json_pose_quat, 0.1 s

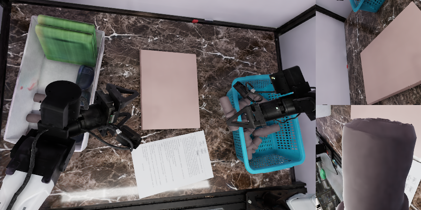R 312 -158 170, -25 72 -65, 14 -63 -76, 37. L 356 166 206, 32 -84 -44, -60 18 -78, 79. Camera 289 202 702, 13 -22 -97, -2 -98 22
{"right": {"position": [0.312, -0.158, 0.170], "rotation": [0.413, -0.899, -0.117, 0.085], "gripper": 0.037}, "left": {"position": [0.356, 0.166, 0.206], "rotation": [0.039, 0.363, -0.766, 0.529], "gripper": 0.079}}

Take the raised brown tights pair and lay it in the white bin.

{"right": {"position": [0.314, -0.113, 0.197], "rotation": [0.487, -0.861, -0.079, 0.122], "gripper": 0.000}, "left": {"position": [0.352, 0.139, 0.222], "rotation": [0.032, 0.312, -0.748, 0.585], "gripper": 0.080}}
